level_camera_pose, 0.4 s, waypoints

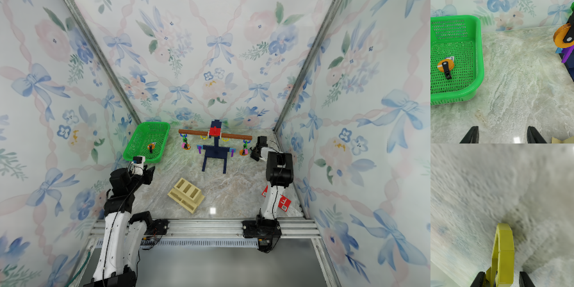R 292 876 606, 0 85 52, -51 45 -74, 28. L -355 673 373, 16 42 89, 98 1 -18, 43. Camera 898, 0 78 63, 100 0 0
R573719401500585552449545426028 L411668343516542589598501482043

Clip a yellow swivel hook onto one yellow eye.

R573718403500584554450546427029 L411668343516542589598501482044
